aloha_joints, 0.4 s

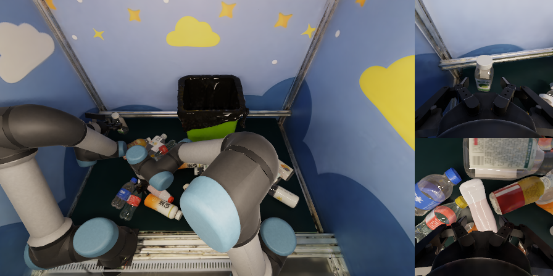R joints -130 -68 112 -134 -90 13, 247 194 43, 0 0 -100, 59 -80 0, 81. L joints -169 -60 124 -207 -107 12, 609 479 116, 80 -15 -58, -18 -98 0, 80. Camera -130 -64 880, 64 -1 -77, 0 -100 1
[-2.956, -1.052, 2.170, -3.612, -1.868, 0.213, 0.94, -2.271, -1.193, 1.957, -2.337, -1.566, 0.231, 0.95]

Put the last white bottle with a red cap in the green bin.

[-2.956, -1.052, 2.170, -3.612, -1.868, 0.213, 0.94, -2.270, -1.170, 1.965, -2.361, -1.572, 0.056, 0.79]
